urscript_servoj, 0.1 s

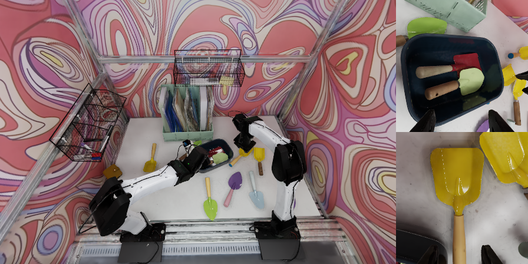R joints 18 117 98 -68 9 64, 393 -210 98, 10 -13 -99, -74 -68 2, 40. L joints -50 84 54 -13 -19 -63, 303 31 159, 70 -31 -64, 14 -82 55, 52. Camera -127 55 880, 64 -1 -77, -2 -100 0
servoj([0.3106, 2.0354, 1.7029, -1.1838, 0.1577, 1.1193]) # right
rq_move(148) # right
servoj([-0.8701, 1.4644, 0.9462, -0.2310, -0.3388, -1.1022]) # left
rq_move(118) # left

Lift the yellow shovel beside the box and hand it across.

rq_move(146) # right
servoj([-0.8371, 1.3644, 0.8296, 0.0178, -0.4058, -1.6150]) # left
rq_move(117) # left
